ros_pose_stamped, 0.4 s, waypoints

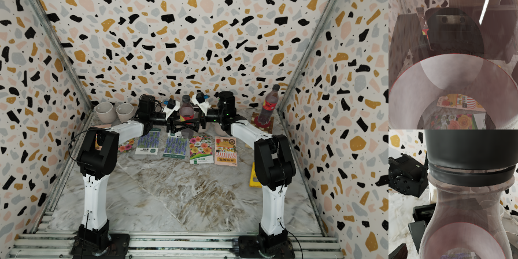R 458 6 247, 15 98 -15, 99 -15 -3, 95. L 463 5 204, 6 -99 -12, -100 -6 2, 61. Camera -138 -24 875, 63 -1 -77, 1 -100 2
right_pose: {position: {x: 0.4583, y: 0.0057, z: 0.2465}, orientation: {x: -0.582, y: -0.486, z: -0.489, w: 0.431}}
right_gripper: {position: 0.0945}
left_pose: {position: {x: 0.4634, y: 0.0045, z: 0.2035}, orientation: {x: 0.547, y: -0.509, z: 0.479, w: 0.461}}
left_gripper: {position: 0.0605}

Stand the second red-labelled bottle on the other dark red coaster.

right_pose: {position: {x: 0.4648, y: 0.0046, z: 0.2485}, orientation: {x: -0.586, y: -0.481, z: -0.498, w: 0.421}}
right_gripper: {position: 0.0948}
left_gripper: {position: 0.0376}
